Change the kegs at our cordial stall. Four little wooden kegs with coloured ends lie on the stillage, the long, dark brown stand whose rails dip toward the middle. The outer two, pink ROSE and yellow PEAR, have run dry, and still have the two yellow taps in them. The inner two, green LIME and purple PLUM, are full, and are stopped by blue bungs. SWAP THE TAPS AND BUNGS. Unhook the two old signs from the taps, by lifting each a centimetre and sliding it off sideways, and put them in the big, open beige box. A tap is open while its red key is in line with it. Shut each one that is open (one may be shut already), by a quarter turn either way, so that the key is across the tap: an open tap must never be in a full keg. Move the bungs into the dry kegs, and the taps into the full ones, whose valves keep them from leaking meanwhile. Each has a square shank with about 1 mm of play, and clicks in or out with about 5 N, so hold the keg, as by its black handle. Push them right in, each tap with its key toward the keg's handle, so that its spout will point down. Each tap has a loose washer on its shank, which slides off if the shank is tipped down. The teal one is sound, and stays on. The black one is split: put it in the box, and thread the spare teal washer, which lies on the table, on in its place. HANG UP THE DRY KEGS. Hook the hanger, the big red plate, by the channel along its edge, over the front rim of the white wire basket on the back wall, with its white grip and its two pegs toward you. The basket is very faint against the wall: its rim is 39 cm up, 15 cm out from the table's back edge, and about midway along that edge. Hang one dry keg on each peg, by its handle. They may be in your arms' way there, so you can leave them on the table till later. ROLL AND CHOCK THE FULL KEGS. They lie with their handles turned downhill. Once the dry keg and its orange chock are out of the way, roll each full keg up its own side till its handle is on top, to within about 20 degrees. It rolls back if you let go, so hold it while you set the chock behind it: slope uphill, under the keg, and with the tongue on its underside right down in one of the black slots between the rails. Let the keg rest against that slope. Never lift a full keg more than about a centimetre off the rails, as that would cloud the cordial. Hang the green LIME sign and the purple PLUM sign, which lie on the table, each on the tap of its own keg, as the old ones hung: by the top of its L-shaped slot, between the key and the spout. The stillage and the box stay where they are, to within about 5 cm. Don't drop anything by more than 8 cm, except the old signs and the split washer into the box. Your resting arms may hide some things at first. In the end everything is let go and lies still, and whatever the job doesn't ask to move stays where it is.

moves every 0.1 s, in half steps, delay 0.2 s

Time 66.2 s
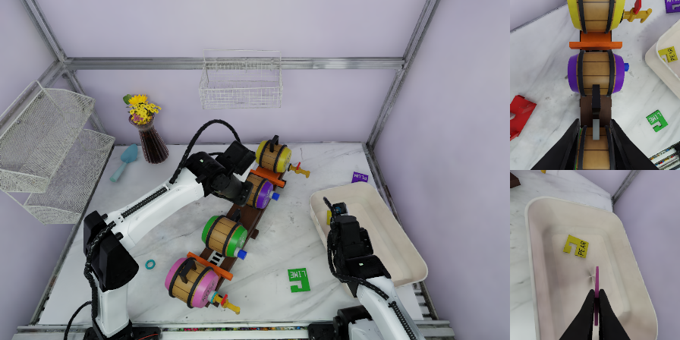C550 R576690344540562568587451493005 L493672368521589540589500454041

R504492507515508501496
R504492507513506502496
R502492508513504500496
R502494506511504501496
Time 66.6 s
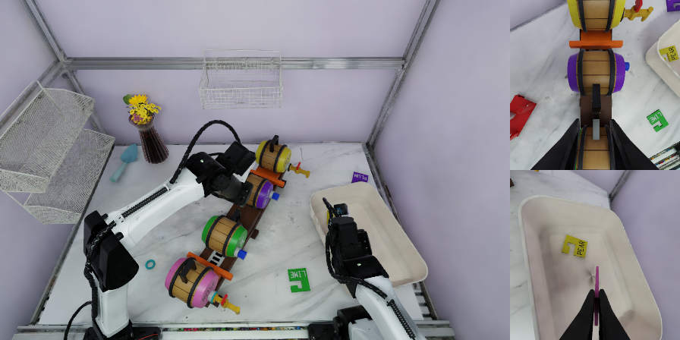C550 R577691344542561567587452489005 L493673368521589540589500454041

R502494506508504499496
R501494504506502500496
R501496504
hold
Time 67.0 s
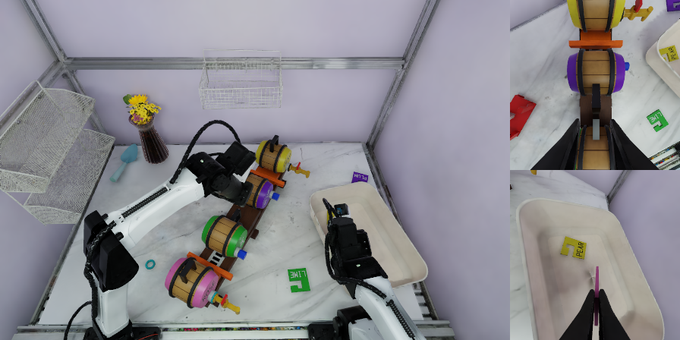C550 R577691345543559569587452486004 L493673368521589540589500454041

hold
hold
hold
hold
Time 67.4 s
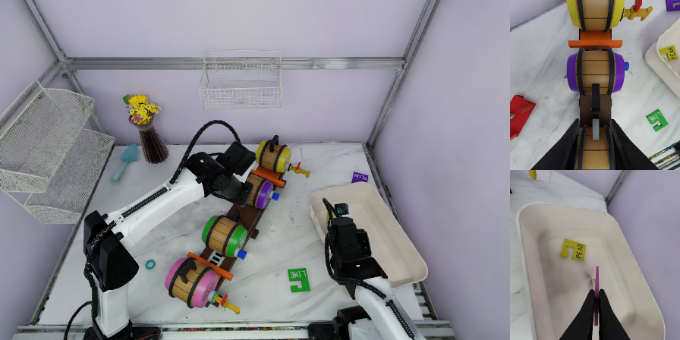C550 R577691345543558569587453485005 L493673368521590539589500454041

R501500497500500500526
R501500497500500500526
R499502498500500500518
R499504498
R499504498
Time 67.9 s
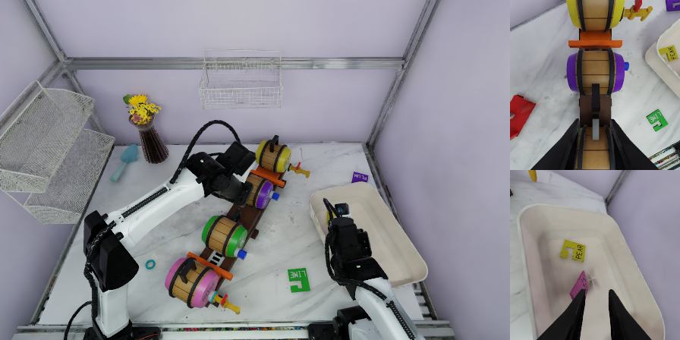C550 R577690345543557570587453485029 L493673368521590539589500454041

hold
hold
hold
R479492513499484503516 L499502498509500495500
R461480528498470507516 L496504495516500492500
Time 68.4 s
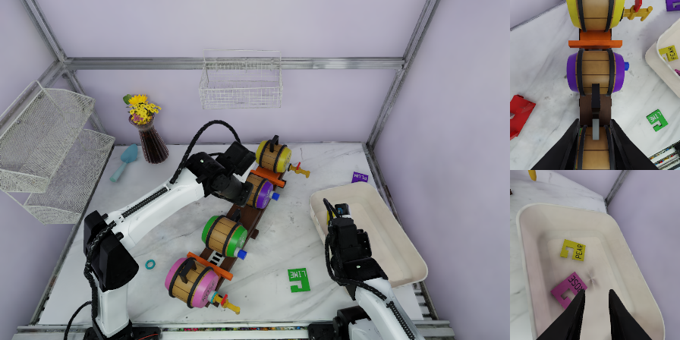C550 R577690345543557569587453485029 L493673368521590539589500454041

R442472542499456511509 L495498491525500487500
R431460552505448515500 L501466497539500479500
R424458557506442517500 L509444510537500477500
R424460557506440517500 L514438517530500482500
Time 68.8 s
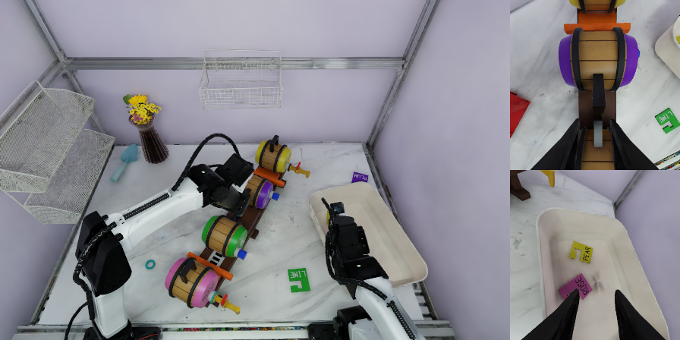C550 R573690347534560573589455496045 L490682365520590540588501453041

R420464558508438516500 L516446522523498486500
R416464559509438516500 L506460513515500493500
R416468557509438516500 L502466506511500494500
R416466557512438517500 L499470504510500497500
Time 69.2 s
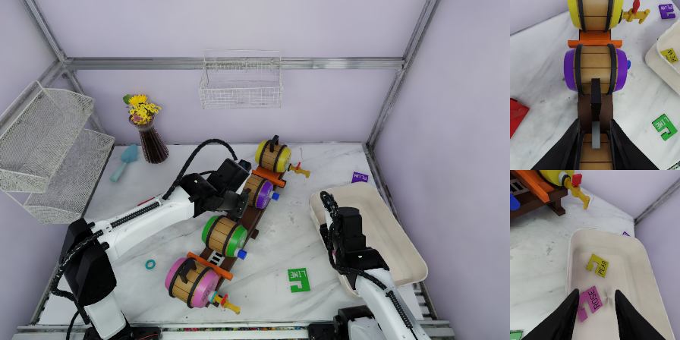C550 R564688354511563577591462518045 L492678366526583549589499453041

R416466557514438518500 L499472503510500497500
R416472557514436518500 L500476500508500498500
R415476555514436518500 L500486500
R417476555517436520500
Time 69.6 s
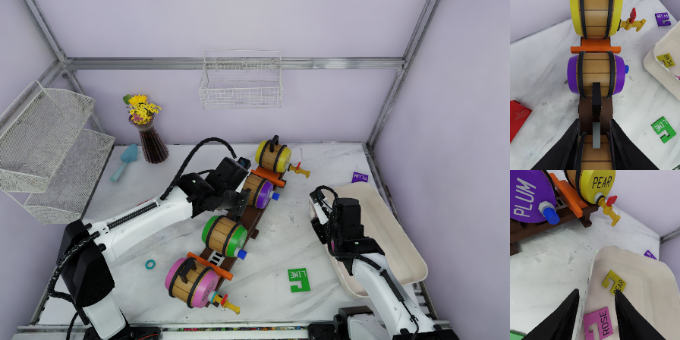C550 R554690361487564575586470541045 L492675367527581552589499454041

R416478553517438520500 L500506500
R418482552519438521500 L500506500
R421486549519440519500 L500506500
R430486544519444519500 L500506500
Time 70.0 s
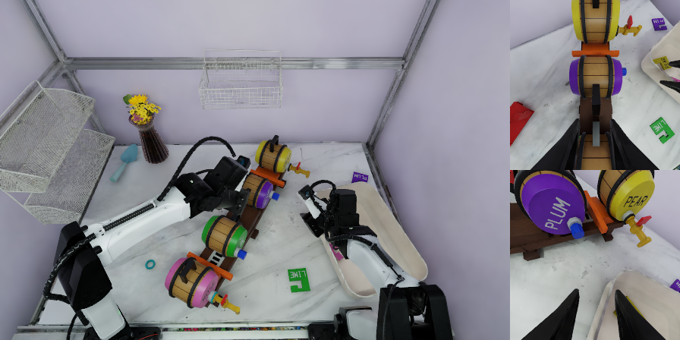C550 R542694368459562567573478565045 L492673367528580553589500454041

R440482536518452517500 L500506500
R451480531518458515500 L500506500
R459480524514466512500 L500506500
R466484519512470511500 L500506500
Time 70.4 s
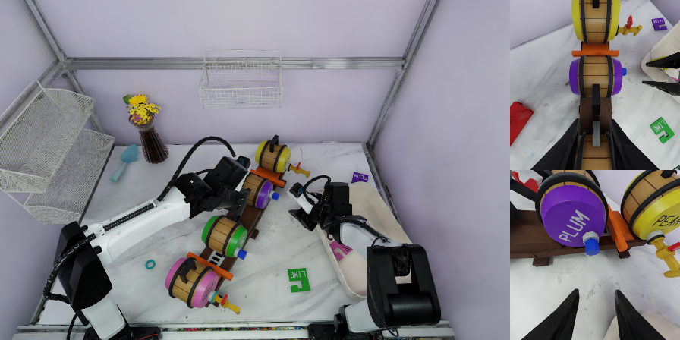C550 R535697373444558559561481577045 L492673367528580553589500454041

R470484516512474511500 L500504500
R473488513509476510500
R475488513509478510500
R475488514508478510500
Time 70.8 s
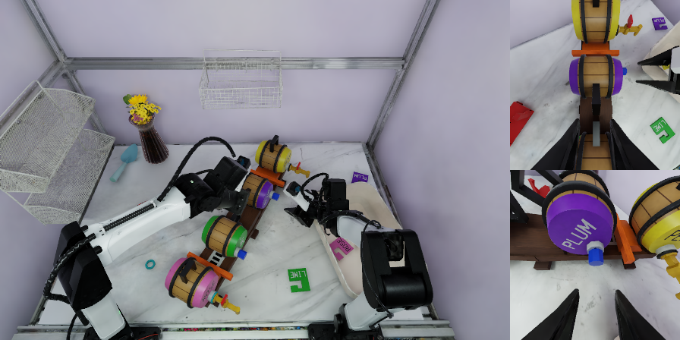C550 R531698376436555554553481582045 L492674367528580553589500454041

R475486513507480508500
R480486509507482508500
R485482505506486506500
R488484502506488506500
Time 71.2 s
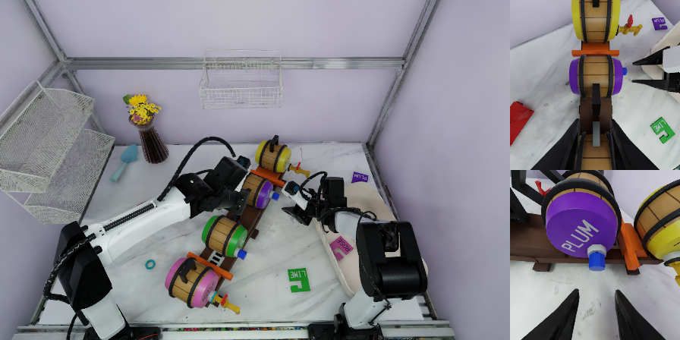C550 R529699377432553551549481585045 L492674367528580553589500454041

R488484502506490506500
R488484502504490507500
R488486502504490507500
R490488503504492505500
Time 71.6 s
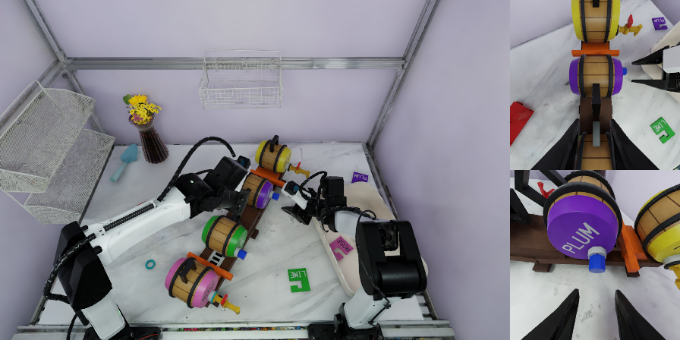C550 R529699377431552551548480586045 L492674367528580553589500454041

R494492502503494503500
R497496499
hold
hold
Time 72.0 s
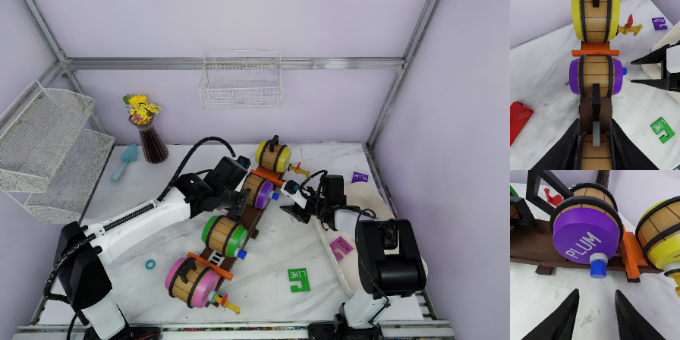C550 R527697378428550549545480587045 L492674367528580553589500454041

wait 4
R490502509 L505512509
R482502514 L509522516
R477502518 L513528521
R482500514 L511520515
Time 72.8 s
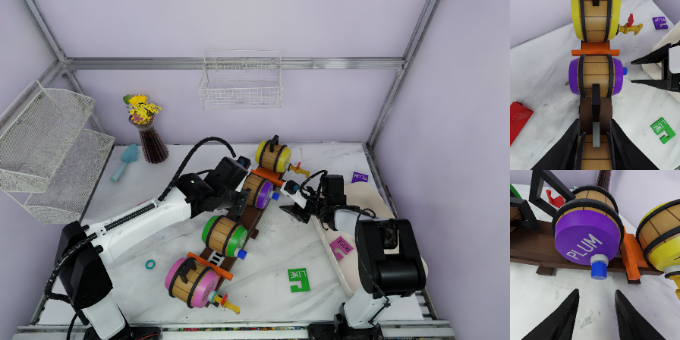C550 R527697378428549548544479587045 L492675367528580553589500454041

R483500512 L509512514
R485500511 L506508513
R483502512 L507510515
R483502512 L507516515501500497500
